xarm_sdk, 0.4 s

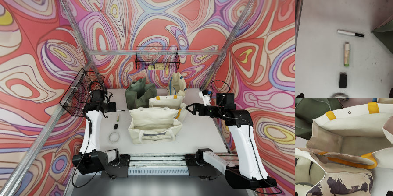R 234 -209 349, 57 54 -62, 24 -83 -50, 92. L 304 354 258, 53 9 -84, 13 -99 -2, 84. Camera -124 67 893, 63 1 -77, 0 -100 -1
right.set_servo_cartesian([233.9, -209.1, 348.5, -141.1, -37.1, -9.7])
right.set_gripper_position(850)
left.set_servo_cartesian([303.8, 354.4, 257.8, -178.7, -32.6, 6.9])
left.set_gripper_position(777)

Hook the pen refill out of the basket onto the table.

right.set_servo_cartesian([233.8, -209.0, 348.6, -141.1, -37.1, -9.6])
left.set_servo_cartesian([353.2, 365.9, 332.3, -174.3, -31.6, -1.7])
left.set_gripper_position(843)
